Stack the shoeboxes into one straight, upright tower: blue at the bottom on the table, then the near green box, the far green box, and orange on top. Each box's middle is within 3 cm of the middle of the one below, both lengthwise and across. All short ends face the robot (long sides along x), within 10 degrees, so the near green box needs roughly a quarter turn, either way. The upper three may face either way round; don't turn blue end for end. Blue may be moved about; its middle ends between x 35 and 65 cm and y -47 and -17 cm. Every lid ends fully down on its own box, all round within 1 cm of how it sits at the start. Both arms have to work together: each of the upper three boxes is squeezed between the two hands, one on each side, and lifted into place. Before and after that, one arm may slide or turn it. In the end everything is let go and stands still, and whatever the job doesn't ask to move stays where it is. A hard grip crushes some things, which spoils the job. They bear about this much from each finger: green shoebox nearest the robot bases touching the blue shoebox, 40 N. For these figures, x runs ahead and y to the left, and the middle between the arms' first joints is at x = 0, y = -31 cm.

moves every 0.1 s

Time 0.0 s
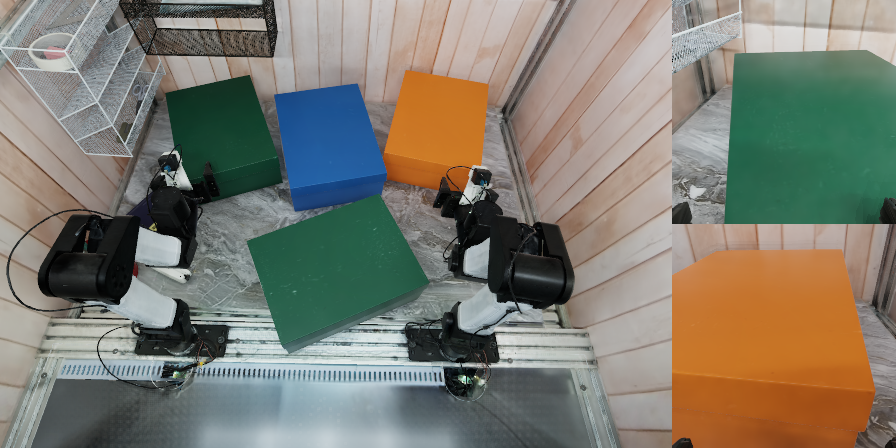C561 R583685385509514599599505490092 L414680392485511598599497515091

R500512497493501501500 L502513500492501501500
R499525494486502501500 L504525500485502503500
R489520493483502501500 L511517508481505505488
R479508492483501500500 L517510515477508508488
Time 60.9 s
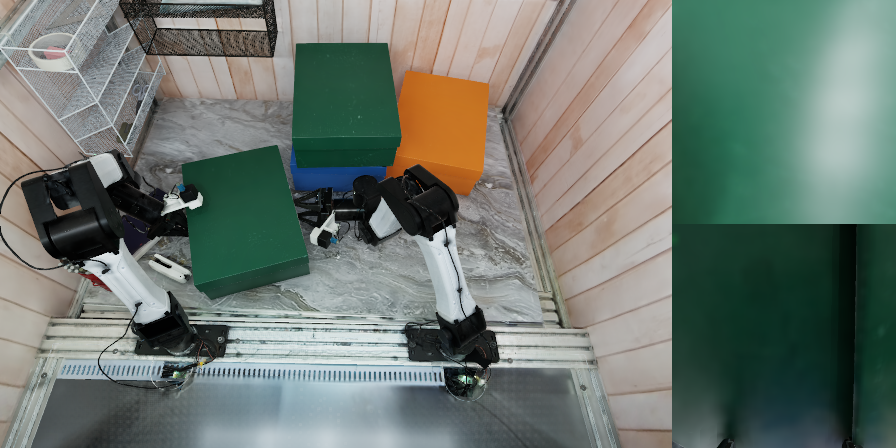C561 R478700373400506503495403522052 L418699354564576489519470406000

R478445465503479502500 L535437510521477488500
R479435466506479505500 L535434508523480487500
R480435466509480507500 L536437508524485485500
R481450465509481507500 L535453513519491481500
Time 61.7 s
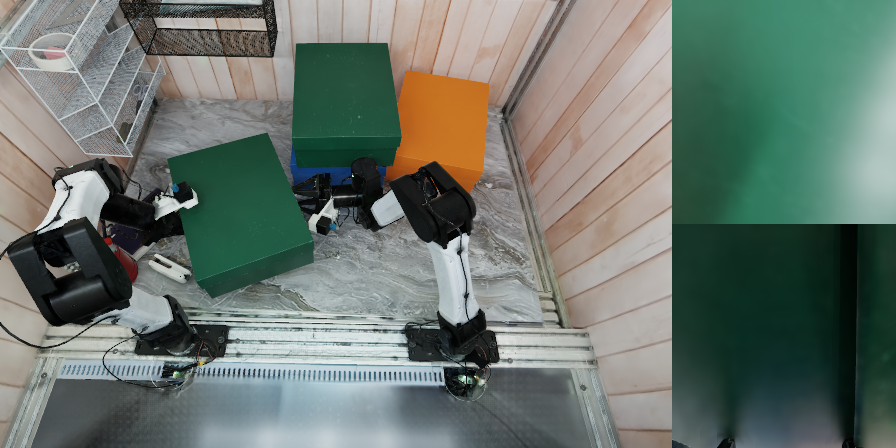C561 R477689374400507500494403524052 L419687350555582512537489408000

R482467462510483507500 L531472519513498478500
R482467462510483507500 L531472519513498478500
R482467462510482507500 L531472519513498478500
R482467462510483507500 L531472520513498478500
R482466462510483507500 L531471520513498478500
R482467461509482506500 L531470519513497478500
R482468460507481505500 L532468519512495477500
R483460458506479505500 L534457515515491478500
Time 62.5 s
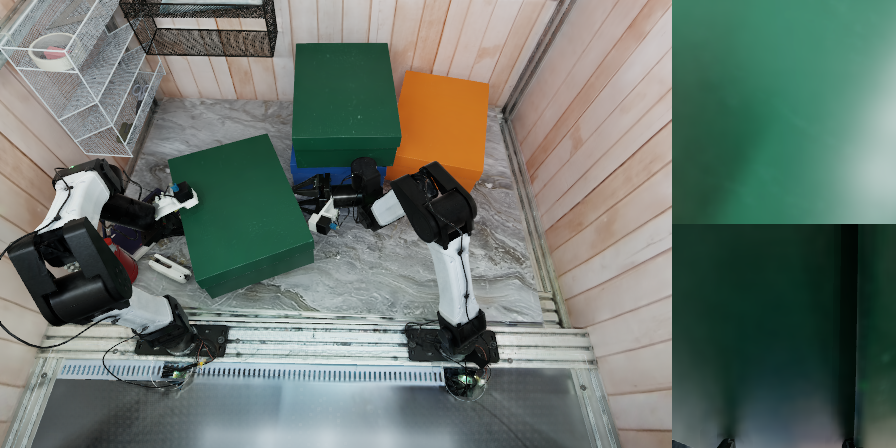C561 R477689374400508500492404526052 L420687349555582512539487409000

R484451457505477505500 L536446510518488480500
R485438455506476505500 L538430507524486481500
R485444455507477505500 L537438510522490480500
R487443453506476505500 L538435508523491479500
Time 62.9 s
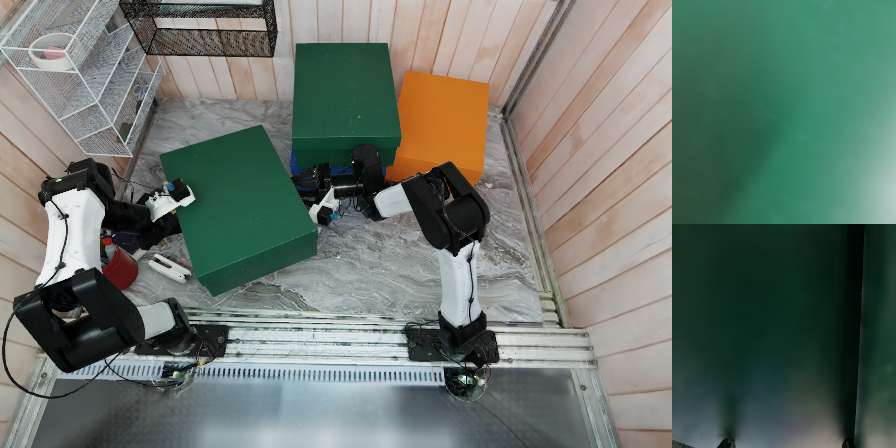C561 R477680374400508497491404526052 L421677346549583528551498414000

R488441451505476504500 L539432505523492478500
R488448451505477505500 L537438508522495478500
R490439449506477506500 L540429504526496479500
R489450450505477506500 L536440509522500479500
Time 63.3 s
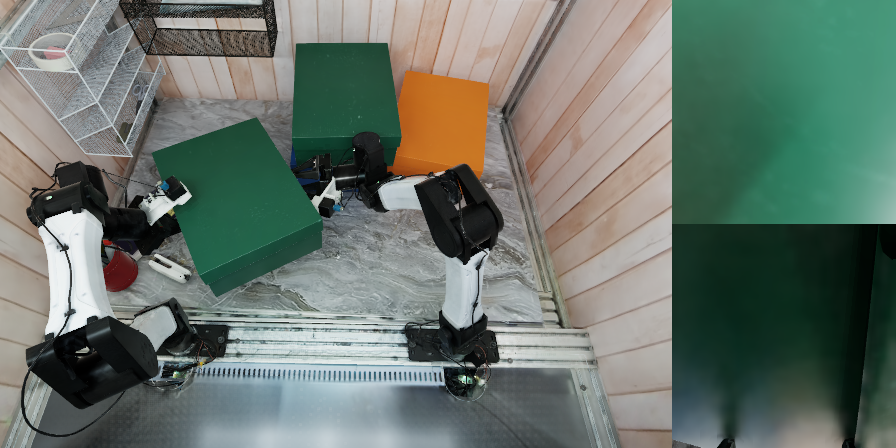C561 R478672374401509494490404527052 L424668342545580539562504421000

R491440448506477506500 L538432505524499478500
R491447449506478507500 L536439508523503479500
R494437446507478507500 L538430504525502479500
R492447448507479507500 L536439506523505480500
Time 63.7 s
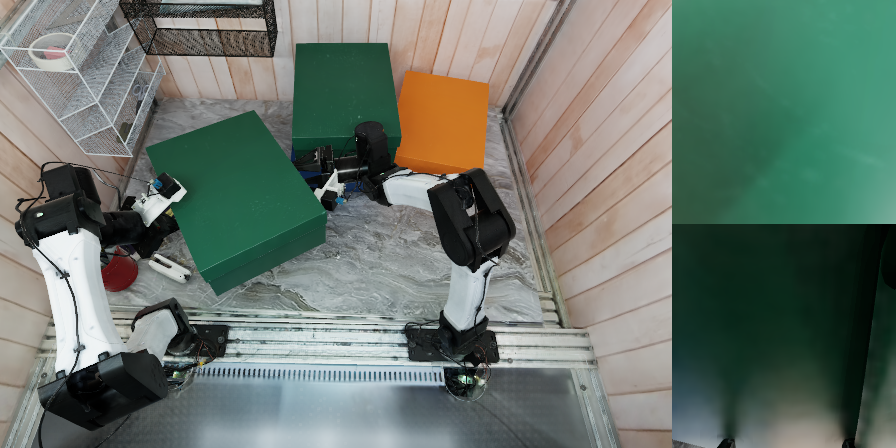C561 R479664372401509493489404528052 L426660340543576549569507428000

R496438446506479506500 L537430503526504480500
R495447448506480506500 L535440506524507481500
R499438446506480506500 L537429502527506481500
R496449449506480507500 L535439505524509482500
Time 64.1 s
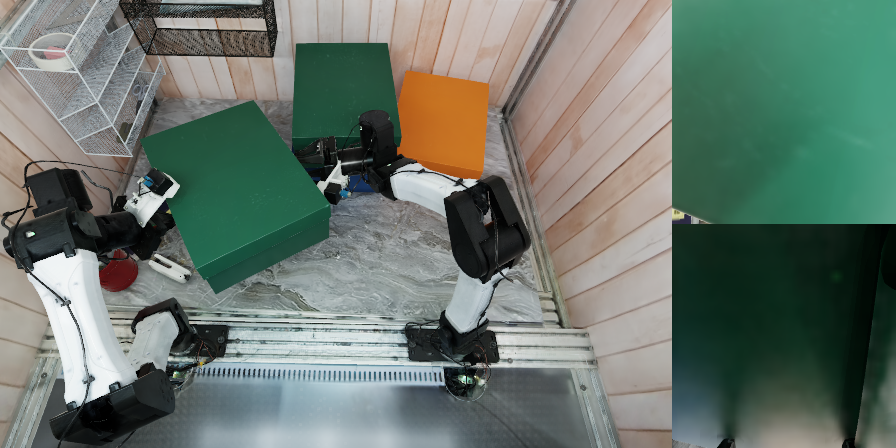C561 R481655370401510493489404527052 L428651338541570558575511434000

R503442448507482507500 L535430508529511486500
R510437447507483507500 L536424510533514491500
R507443448507483507500 L533430511531515492500
R513443451508485507500 L535429517534518494500
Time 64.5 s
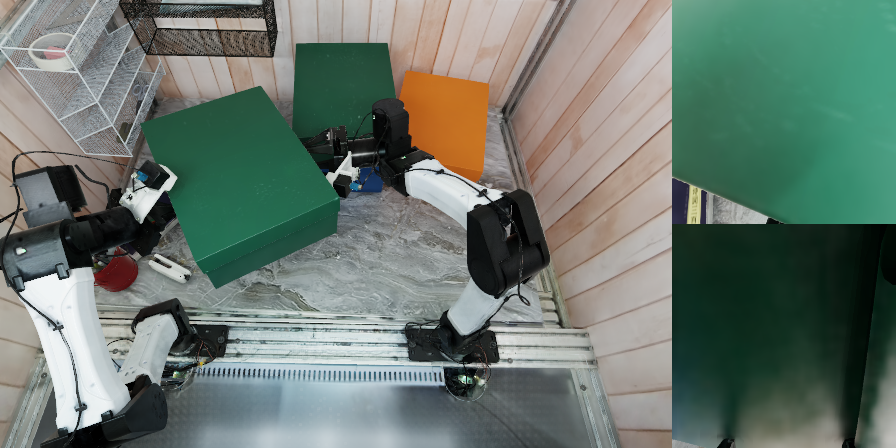C561 R486644369400509496490404526052 L432641338543562566574518435000

R517448454506487506500 L538433523533521495500
R525450459506489505500 L547436527533525492500
R527449461507491506500 L551436528532526489500
R519455462508489506500 L545443525527523488500
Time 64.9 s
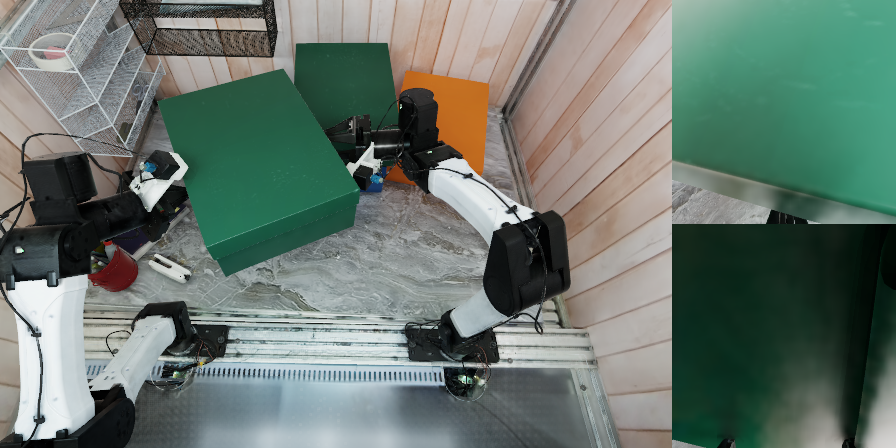C561 R497635369400508504493403525052 L441633342555551566563527427000

R519460468508491505500 L546450528523523485500
R520464474507492504500 L549454530520524482500
R514466473507491505500 L546458524519523483500
R514465478509492505500 L547457525518525481500
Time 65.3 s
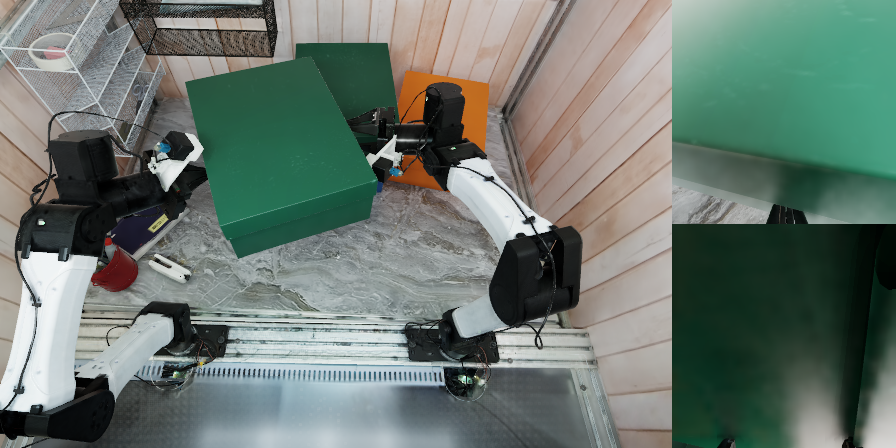C561 R507633373401509513495404526052 L449631351565543563558525423000

R515466483510493505500 L549456525518526478500
R508468479510491505500 L544458517517525481500
R508470484511491505500 L544461518516526480500
R507471487511492504500 L544460518516527480500
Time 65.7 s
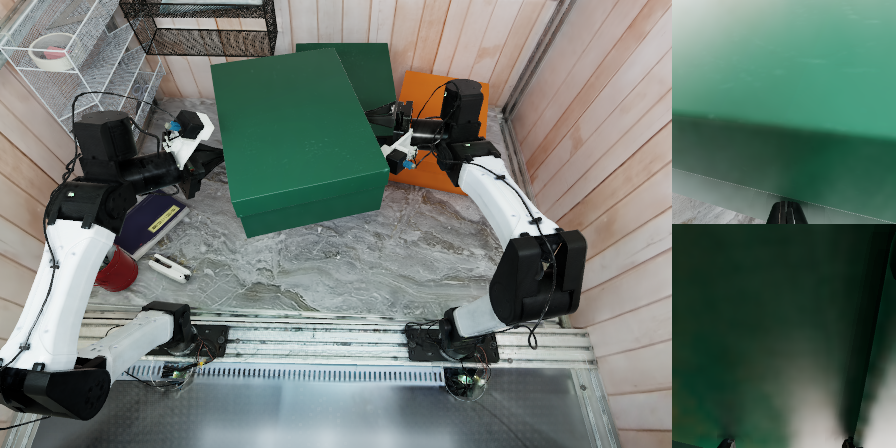C561 R516632378403509522497404527052 L456630361575534557554519418000

R502471484511490504500 L541462511515525483500
R502473489511491504500 L541464514514526484500
R501478493510491504500 L541465515513526484500
R497479490509489503500 L540463507514526485500
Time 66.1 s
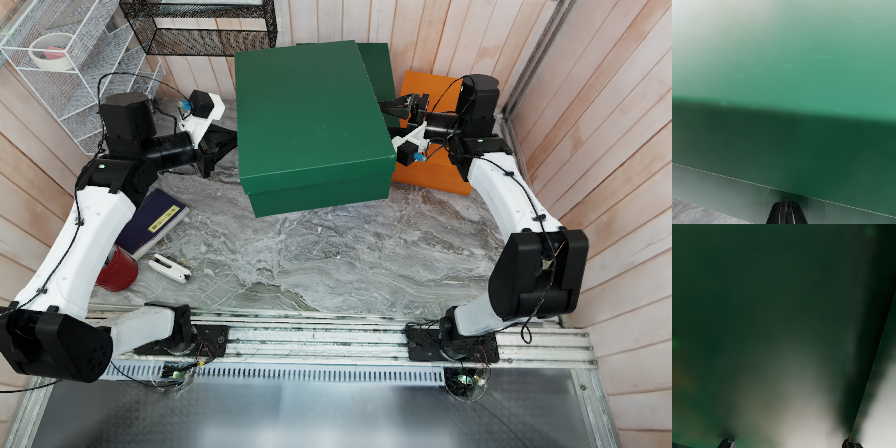C561 R523631384405508529499403526052 L462632373583527549548510413000

R497478493510489503500 L540463509515526485500
R496476495510490503500 L540460510516526486500
R494477492510489503500 L539459507517525487500
R492480495509489503500 L538462511516525488500
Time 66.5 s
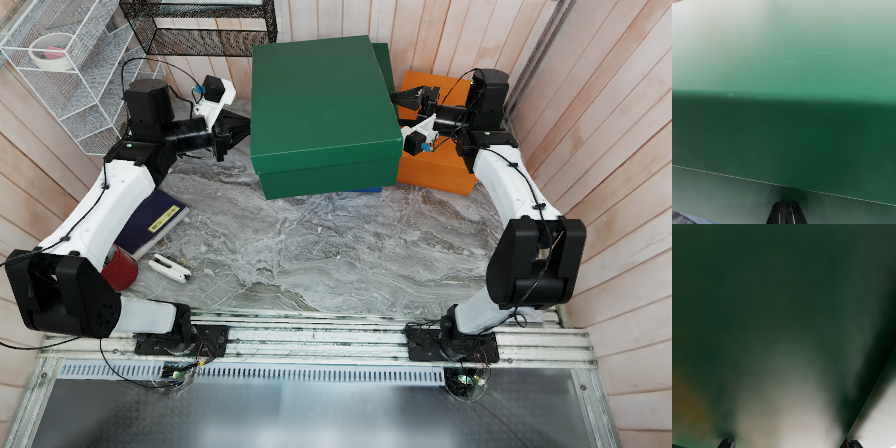C561 R529632390407508535501403525052 L467634383589520540540504408000

R491480499509489503500 L538463512516525488500
R489478498509488503500 L537463509516524490500
R488479500509488503500 L537467511516523491500
R487479502508488503500 L538469511515523491500
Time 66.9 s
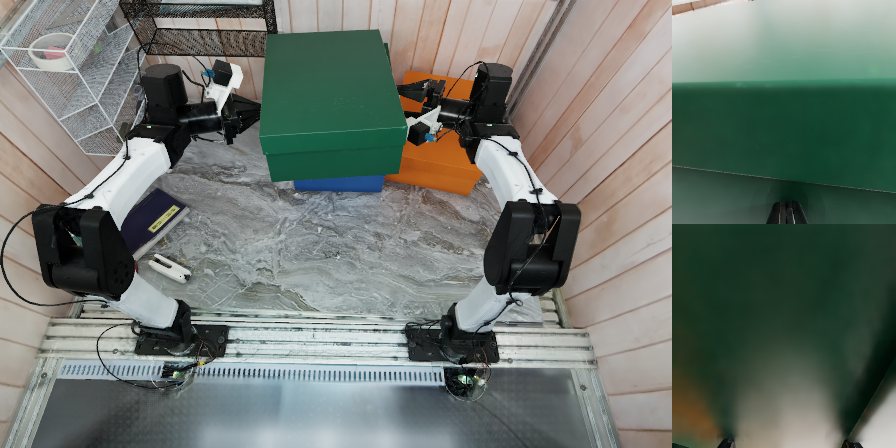C561 R533633399408508539502403525052 L471634394594514531531502405000

R486478500509488503500 L537468509515522492500
R484480503508488503500 L537472512515521492500
R482480505507487502500 L536473513515520493500
R480479504507487502500 L536473511515519494500
